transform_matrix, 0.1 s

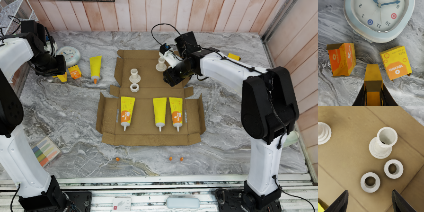R 471 -71 50, 38 32 -87, 66 -75 1, 65. L 477 383 56, 31 3 -95, 17 -99 2, 20. Camera -5 8 702, 45 -3 -89, -2 -100 3
right matrix: 0.644 0.664 0.380 0.471 0.580 -0.748 0.323 -0.071 0.499 0.012 -0.867 0.050; gripper: 0.065
left matrix: 0.937 0.168 0.306 0.477 0.166 -0.986 0.034 0.383 0.307 0.019 -0.952 0.056; gripper: 0.020

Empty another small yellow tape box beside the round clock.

right gripper: 0.066
left matrix: 0.952 0.178 0.248 0.463 0.174 -0.984 0.039 0.388 0.251 0.006 -0.968 0.045; gripper: 0.019
